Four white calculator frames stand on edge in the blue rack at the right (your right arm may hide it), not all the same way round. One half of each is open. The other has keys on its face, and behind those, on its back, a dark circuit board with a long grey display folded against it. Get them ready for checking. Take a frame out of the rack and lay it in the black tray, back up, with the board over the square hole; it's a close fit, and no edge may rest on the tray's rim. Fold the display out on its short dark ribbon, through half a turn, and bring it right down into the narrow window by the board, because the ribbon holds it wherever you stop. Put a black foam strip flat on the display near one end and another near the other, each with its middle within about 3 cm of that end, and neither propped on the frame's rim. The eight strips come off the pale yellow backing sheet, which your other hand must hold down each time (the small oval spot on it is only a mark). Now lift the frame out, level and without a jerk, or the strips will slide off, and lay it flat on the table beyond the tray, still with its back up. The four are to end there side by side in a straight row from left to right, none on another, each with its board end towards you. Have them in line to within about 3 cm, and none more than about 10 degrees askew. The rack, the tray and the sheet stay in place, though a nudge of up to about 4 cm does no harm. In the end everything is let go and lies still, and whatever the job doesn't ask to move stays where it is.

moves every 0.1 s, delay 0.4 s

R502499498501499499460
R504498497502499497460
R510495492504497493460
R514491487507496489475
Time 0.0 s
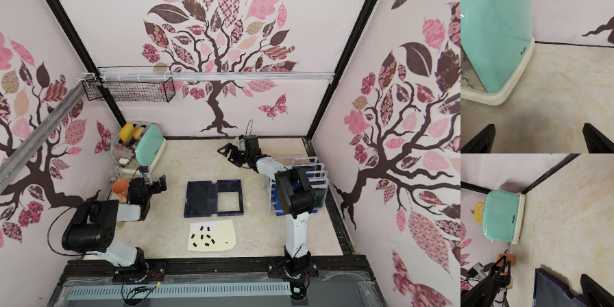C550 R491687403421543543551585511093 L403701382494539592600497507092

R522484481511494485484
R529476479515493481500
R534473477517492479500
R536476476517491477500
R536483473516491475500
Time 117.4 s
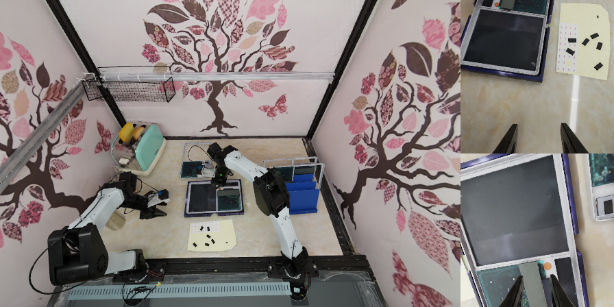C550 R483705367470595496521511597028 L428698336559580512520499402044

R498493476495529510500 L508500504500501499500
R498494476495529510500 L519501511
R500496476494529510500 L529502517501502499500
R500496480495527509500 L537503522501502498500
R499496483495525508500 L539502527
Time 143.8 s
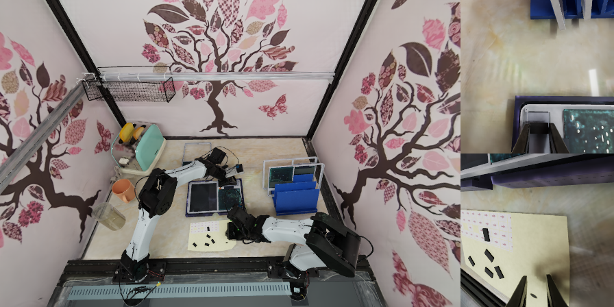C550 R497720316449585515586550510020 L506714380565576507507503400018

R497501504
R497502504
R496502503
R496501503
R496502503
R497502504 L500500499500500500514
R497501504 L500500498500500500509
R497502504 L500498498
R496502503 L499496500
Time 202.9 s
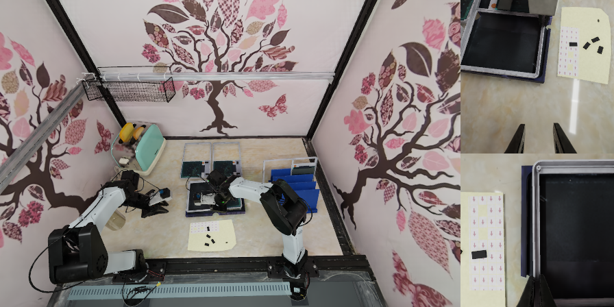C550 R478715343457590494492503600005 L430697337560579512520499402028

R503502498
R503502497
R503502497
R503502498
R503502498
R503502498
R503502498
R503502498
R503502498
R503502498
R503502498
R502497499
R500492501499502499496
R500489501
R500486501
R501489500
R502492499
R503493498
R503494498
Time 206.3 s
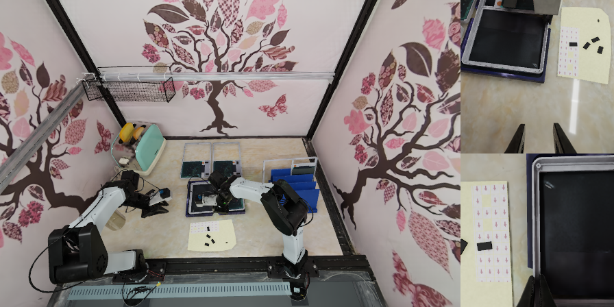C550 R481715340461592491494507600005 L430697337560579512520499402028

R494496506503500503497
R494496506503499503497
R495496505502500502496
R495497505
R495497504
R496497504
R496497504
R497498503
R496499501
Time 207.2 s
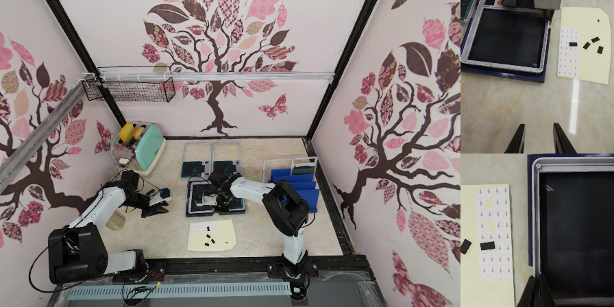C550 R481714341460591492494507600005 L430697337560579512520499402028

R497500500
R498500499
hold
hold
R499500500
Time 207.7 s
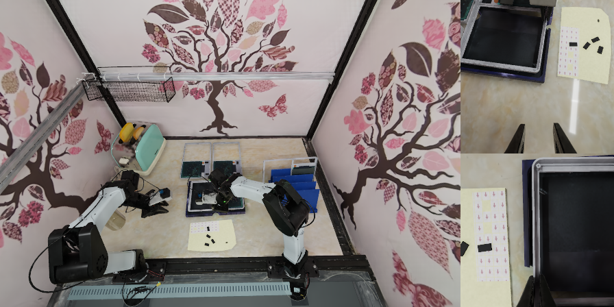C550 R480713342459591493495505600005 L430697337560579512520499402028

R498500501
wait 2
R501503498
R501503498
R501503498
R501503498
R501503498
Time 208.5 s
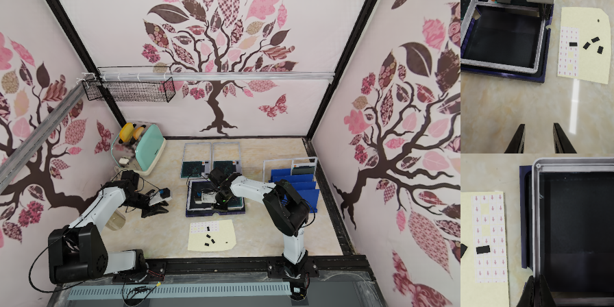C550 R479712343458591494495504600005 L430697337560579512520499402028

R501503498
R501503498
R501503498
R501503498
R501503499
R501503499
R501502499
R501502499
R501502499
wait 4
R500503499
R499506498500499500496
R499506498
R500508499
R500508500
R500507500
R500506500
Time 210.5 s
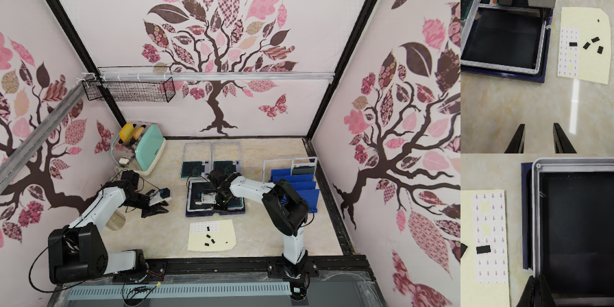C550 R479714342459591493494505600005 L430697337560579512520499402028

R500504500
R500503500
R500503500
R500503500
R500502500
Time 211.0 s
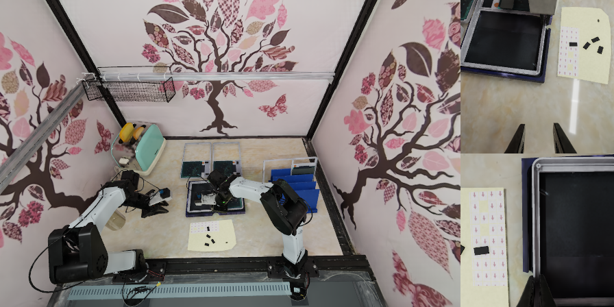C550 R479715342459591493494505600005 L430697337560579512520499402028

hold
hold
hold
hold
R500499501500500500524 L500500500500500500516
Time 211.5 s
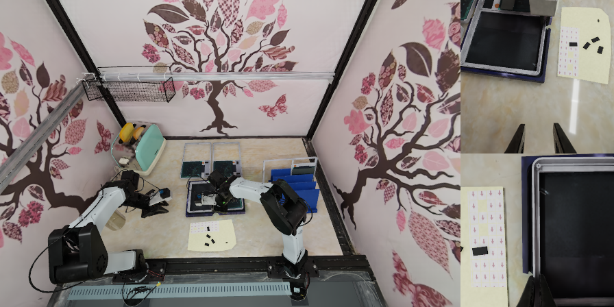C550 R479716342459591493494505600005 L430697337560579512520499402028

R500499501500500500524 L500500500500500500516
R500497501500500500518 L500500500500500500509
R500495501
R499490501
R499485502
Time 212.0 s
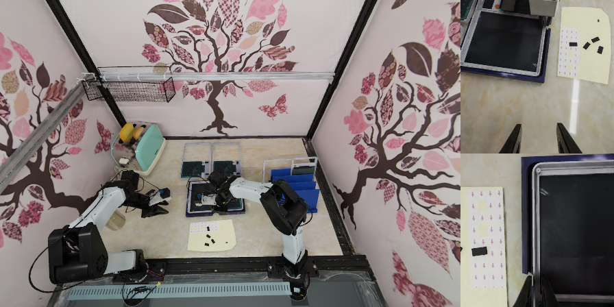C550 R479716342458591493493504600027 L430697337560579512520499402043

R499476501
R500468500
R503467496497504500500
R506467493496508501500
R509473488494515502500
R510479486491520503500
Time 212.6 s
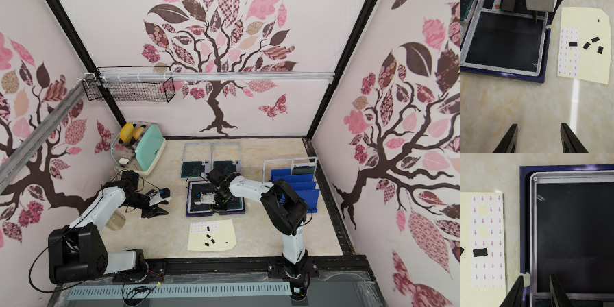C550 R478712343458591493493504600027 L430697337560579512520499402044

R512487482489524503500
R510491482488526503500
R508491484488527505500
R505488486489528506500
R505488487489528506500 L504500502
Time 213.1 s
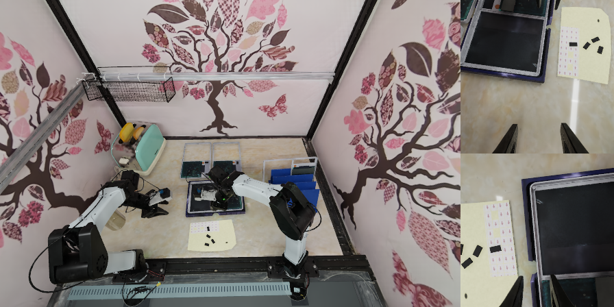C550 R482706339457590495510511599027 L430697337560579512520499402044

R504488487489528507500 L508501504
R504489486489528507500 L519502510500501500500
R505491486489528506500 L527502516501501500500
R504491488490526506500 L534504522501501499500
R503491491492524505500 L536503528
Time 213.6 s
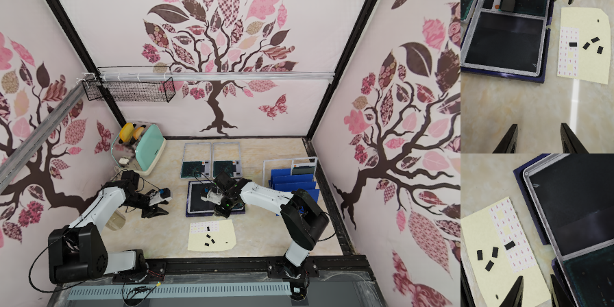C550 R486706333453588498540523589027 L432697337560579511519499402044

R503492494493522505500 L536502531503498499500
R504493494494521504500 L536500533504498499500
R504493494494520504500 L537500534504498499500
R505494494494520504500 L538501535504498499500
R503493497496516504500 L527499528504497500500
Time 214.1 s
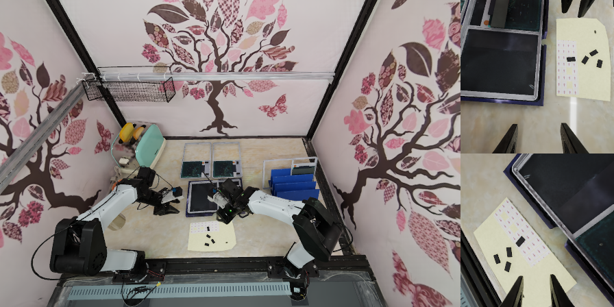C550 R488705328450587501559533574027 L445699341561579506513497401044

R503494497496516503500 L527499528504497500500
R503494496496516503500 L530499528504497499500
R505495494495518504500 L539501531504499499500
R504495497496515503500 L528501525504499499500
R504495497496515503500 L528500527504498499500
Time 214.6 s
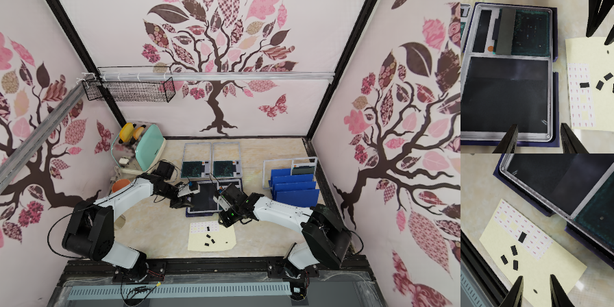C550 R490706325449586504571540559027 L458700348562578505511498401044

R503495497496516503500 L531500528504498499500
R506496494495518503500 L540501531504500499500
R504495496497515503500 L531501524504500499500
R504495497496516504500 L529501524504499499500
R505496496496517504500 L531502526504499499500
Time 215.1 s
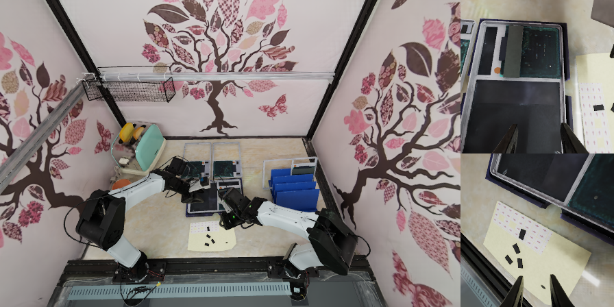C550 R492706321448585507579544543027 L472702356563578504509498400044

R506497495495518503500 L537503529504500498500
R506500495495519503500 L530513524504500499500
R505502497496518503500 L517519518504498499500
R505505498496517503500 L509521514503498499500
R503506501498513503500 L506515512503498499500
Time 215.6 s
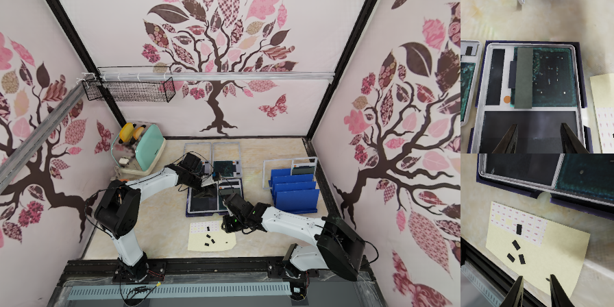C550 R494707318448585509583548528027 L484703362564577503506499400044

R500506504500509503500 L504511508503498500500
R498505505501506503500 L503507506
R498505505502505503500 L502506505
R498506504501504502500 L502506505
R499508504501503501500 L501506504
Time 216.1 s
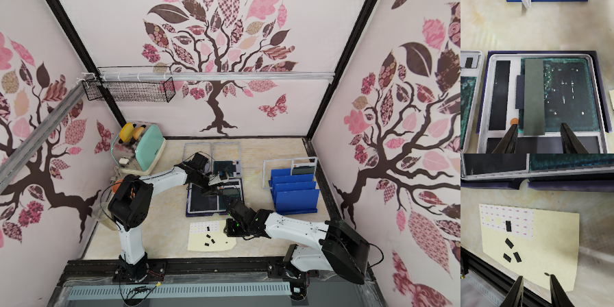C550 R496711316449585512586549513027 L488708365565576504506501400044

R498508504501503501500 L501506503
R499506504501503501500 L500505502
R499503503501503501500 L500503501
R499500504502503501500
R499499503501503501500
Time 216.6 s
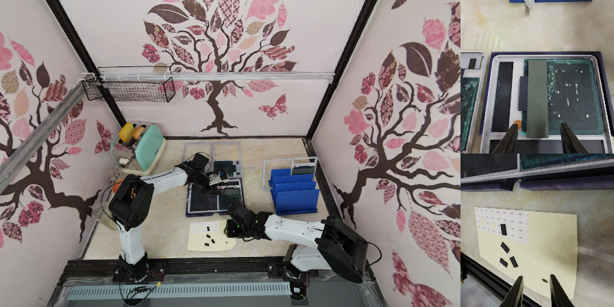C550 R496714316448585513586550511027 L488708366564576506507502400044

R500500503
R501500502
R501500502
hold
hold
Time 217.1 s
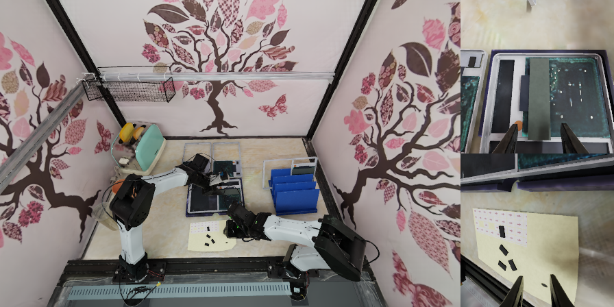C550 R496714316448584514585551511027 L488709366564576507508503400044

hold
hold
hold
L499505500
L499509500500501499500
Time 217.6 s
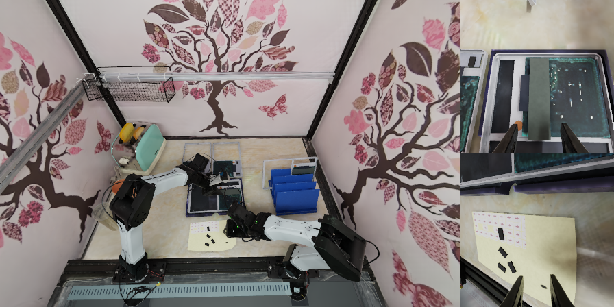C550 R496715317448584515586551509027 L488709366564576507508503400044

L499512501
L500510502
L500508503
L501506503
L501505503
L501506503
L501505503
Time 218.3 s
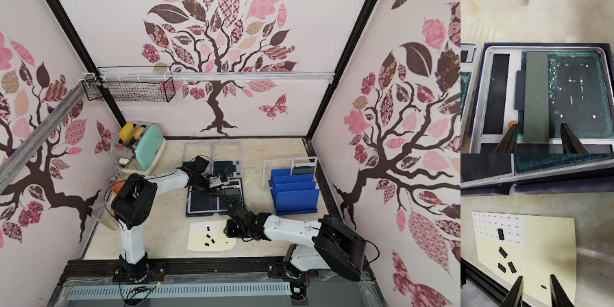C550 R496715317448584515586551509027 L488713366563577506507502400044

L501504503
L500504502
L500503502
L500502502
L500501502
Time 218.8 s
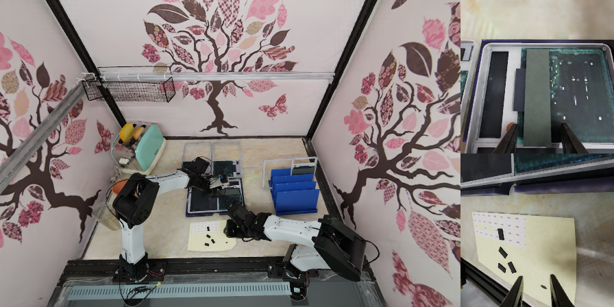C550 R496715317448584515586551509027 L488715366564577507507502400044

L500501502
hold
hold
hold
hold
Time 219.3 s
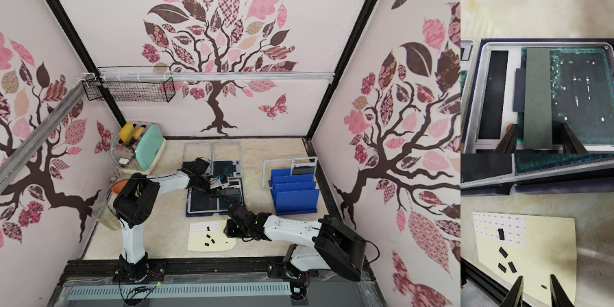C550 R496715317448584515585551509027 L488716366564577507507503400044

L500501500500500500482
L499500500500500500482
L497499497492500500489
L496498493484500500500
L496496494476500499500
